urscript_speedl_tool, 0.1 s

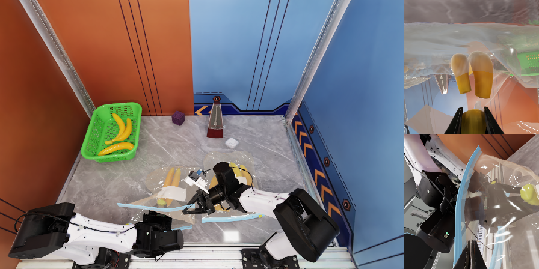R -58 710 256, -89 13 -44, -20 76 62, 3. L -163 789 306, 0 41 91, -99 -12 6, 25. Camera 880, 0 76 65, 100 0 0

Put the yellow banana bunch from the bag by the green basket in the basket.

speedl(in_tool([0.002, 0.002, -0.003, 0.00, 0.00, 0.00]), a=5) # right
rq_move(255) # right
speedl(in_tool([0.010, 0.002, -0.004, 0.00, 0.03, 0.00]), a=5) # left
rq_move(207) # left
